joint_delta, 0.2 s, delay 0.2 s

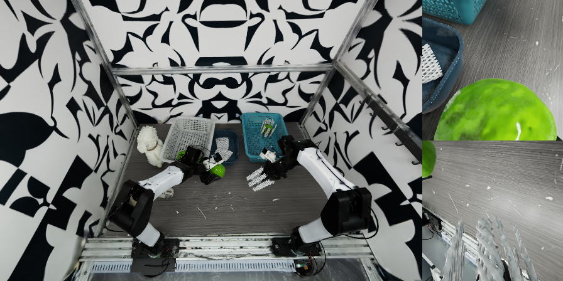R joints 8 88 74 -76 -35 1, 246 -169 170, -8 57 -82, 11 -81 -58, 11. L joints -27 91 55 -11 31 30, 310 39 119, 25 -72 -65, -94 -33 1, 70. Camera -127 63 907, 63 0 -78, -1 -100 0

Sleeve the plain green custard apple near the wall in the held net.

R500500500500500500501 L442512374748532435490
